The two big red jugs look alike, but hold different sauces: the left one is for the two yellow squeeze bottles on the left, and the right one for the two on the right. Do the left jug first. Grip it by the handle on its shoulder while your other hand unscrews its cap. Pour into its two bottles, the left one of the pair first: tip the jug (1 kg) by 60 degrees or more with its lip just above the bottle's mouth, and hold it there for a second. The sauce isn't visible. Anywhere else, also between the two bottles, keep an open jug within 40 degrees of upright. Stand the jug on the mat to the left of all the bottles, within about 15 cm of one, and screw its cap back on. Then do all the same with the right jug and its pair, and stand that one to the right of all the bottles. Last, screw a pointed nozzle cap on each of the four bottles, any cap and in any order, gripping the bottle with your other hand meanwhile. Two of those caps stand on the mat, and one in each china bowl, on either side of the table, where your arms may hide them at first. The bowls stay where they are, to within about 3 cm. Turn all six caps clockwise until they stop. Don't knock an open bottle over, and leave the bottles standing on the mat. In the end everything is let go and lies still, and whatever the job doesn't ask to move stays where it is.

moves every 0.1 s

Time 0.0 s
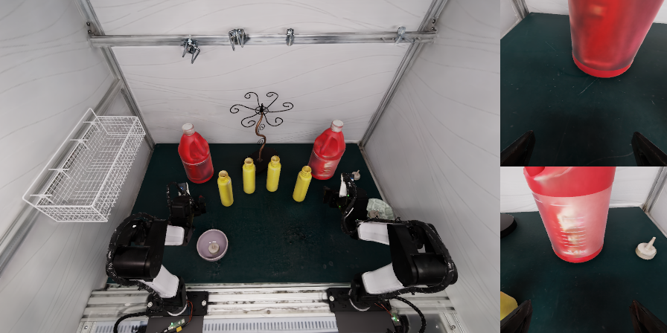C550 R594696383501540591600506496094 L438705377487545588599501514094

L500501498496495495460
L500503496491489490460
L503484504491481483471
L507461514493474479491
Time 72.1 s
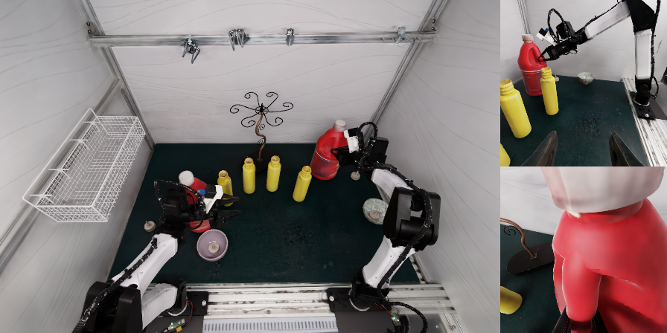C550 R592671416451539578587523543018 L494657340598502518518500402051

R500501499499501500532
R502501500499502500525
R512504503499506497500
R513504503499506497500
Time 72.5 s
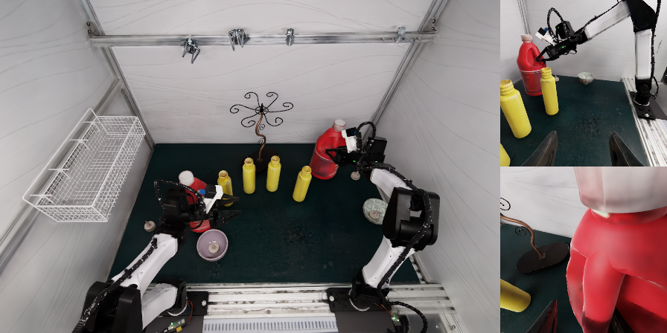C550 R589670415447538576585525547046 L494657340598502518518500402051

R513504503499506497500
R512504502499506497500
R513502504501506497500
R512497506503506497500
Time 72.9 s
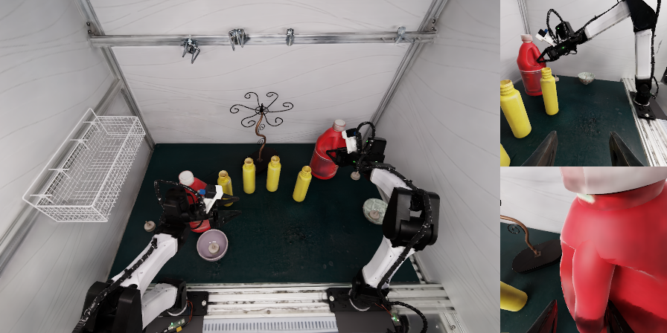C550 R590672415451541576587525543046 L494657340598502518518500402051

R511489510510509497500
R512482514516514496500
R514476515524523494500
R515467515531529492500
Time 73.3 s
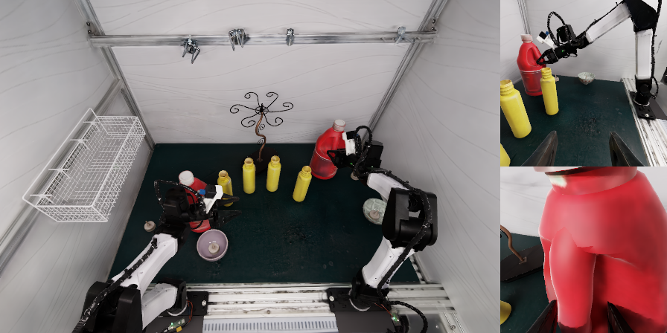C550 R592674417459539583591520535046 L494657340598502518518500402051

R514468510532533492500
R515469507532534493500
R513474505529530495500
R510479504526526496500
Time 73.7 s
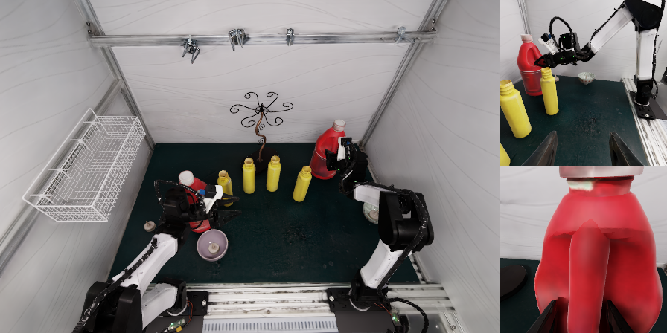C550 R592674418487522597599506512046 L494657340598502518518500402051

R508486505519519497500
R505493503513512498500
R504495501508507499500
R504495500506504500500
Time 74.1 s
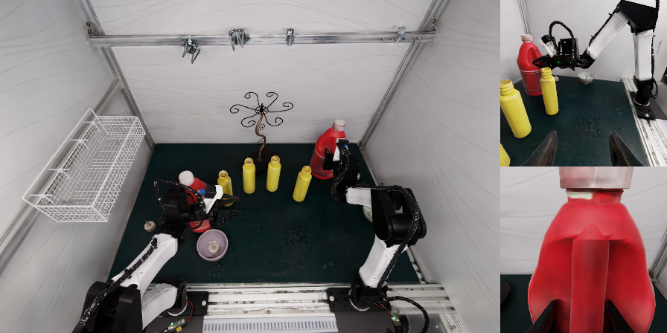C550 R592673419501511599600502498046 L494657340598502518518500402051

R503495500505502500500
R503496500505502500500
R503496500504502500500
R503496500504501500500
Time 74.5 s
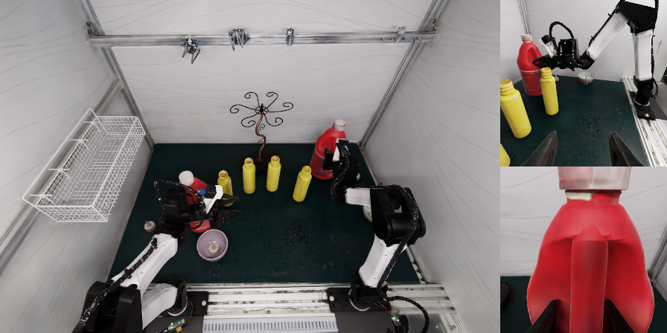C550 R592673419502510600600502498046 L494657340598502518518500402051

R503496500504501500500
R502496500503501500500
R501496500
R501497500
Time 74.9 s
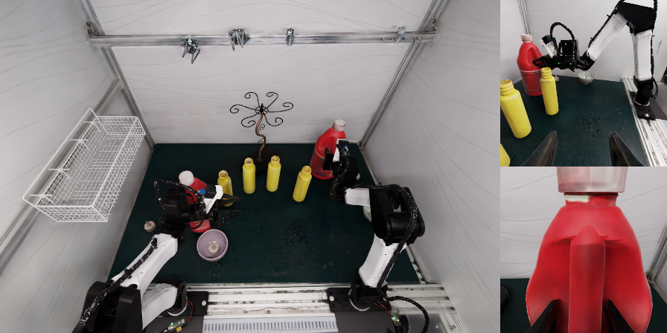C550 R592673419503508600600502497046 L494657340598502518518500402051

R502497500
R500497500
R499497500
R499497500
R500497500
R500497500
R500498500
R500498500
R499498500
hold
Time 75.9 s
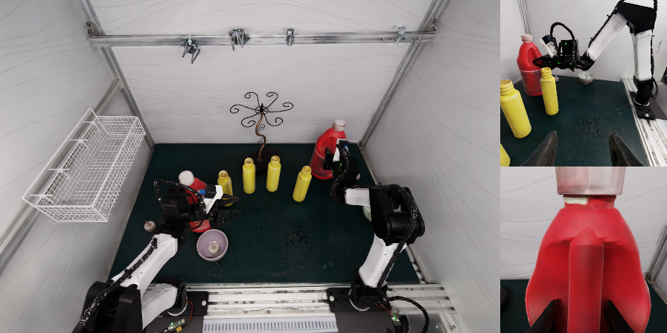C550 R592673419503507600600502497046 L494657340598502518518500402051

hold
R503500502500505500460 L505498505497499501516
R505502505500510500460 L511495511494497501516
R505502505500509500474 L527483518492499501509
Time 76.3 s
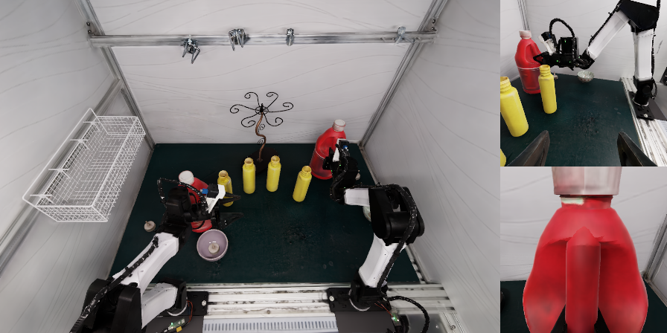C550 R592672419507507600600502493016 L496657341598504518518496402066

R504502505500507500484 L539468525492501501500
R504502504499505500486 L547457526495508499500
R504502504499504500486 L548454525497514497500
R504475504509503501486 L537462523501522495500
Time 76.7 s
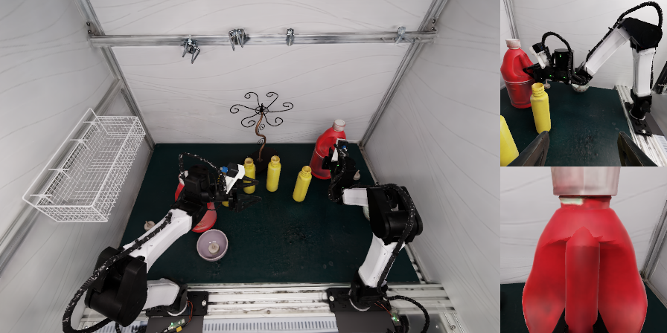C550 R592672419509506599600502490015 L512646349600504508508493401066

R504448503518503502490 L527469519506529494500
R504420499528503502490 L519481512510529494500
R504392495538502503490 L515488506513527494500
R504375491541502503490 L513494499510517495500
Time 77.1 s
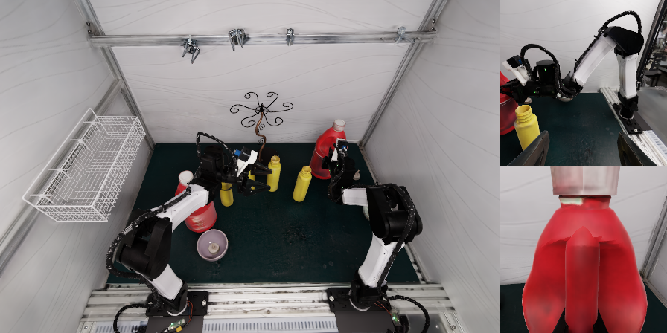C550 R592672419510506599599502490015 L520643357599500483483496401066

R502359488544501503490 L514496496507510497500
R500343483542498501490 L509495495505505497500
R499327477541495499490 L506492496504503498500
R495310464542490496490 L502493500504502498500
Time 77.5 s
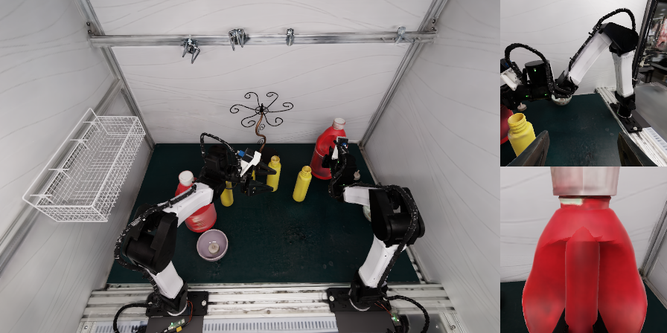C550 R593670419509511599600501491015 L522644355598499478478500402066

R492294453545486494490 L501494501
R489284445549483493490 L501495501
R489300453550486494490 L501495501
R487306449550485493490 L501495501
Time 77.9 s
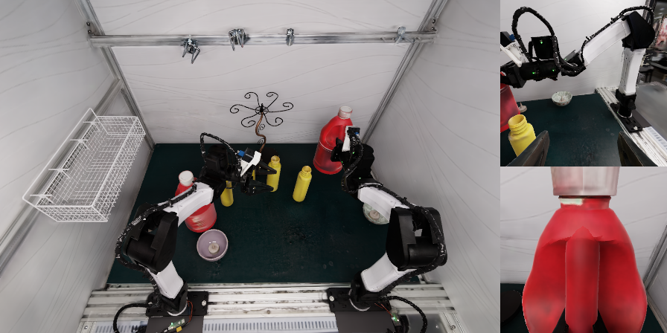C550 R592652413499510600600501501015 L522643355597498478478501403066

R483315443547483491490 L501496501
R481319433544480489490 L500498500
R478318424545478487490
R475314418548476487490
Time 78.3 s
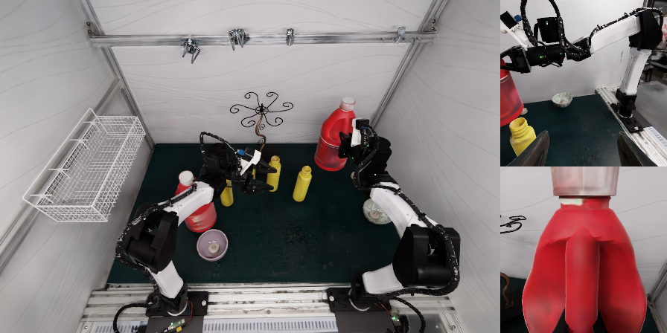C550 R590637405482509598598499518015 L522642356597498477477503403066

R471317414550473486490
R467324410549471486490
R463341409546468485490
R460359407543467485490
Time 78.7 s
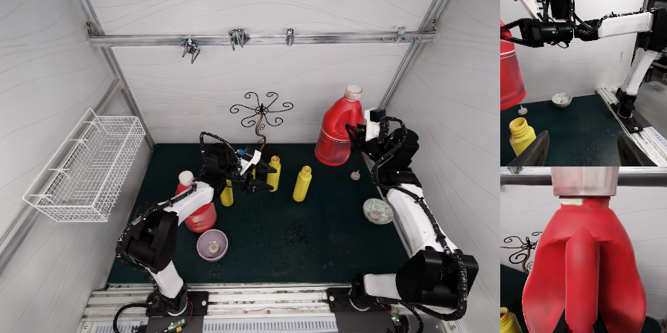C550 R586619394460502592591496540015 L522642356597498477477503403066

R457380409539465486490
R456399410534464486490
R457414412530464487490
R459425414528464488490
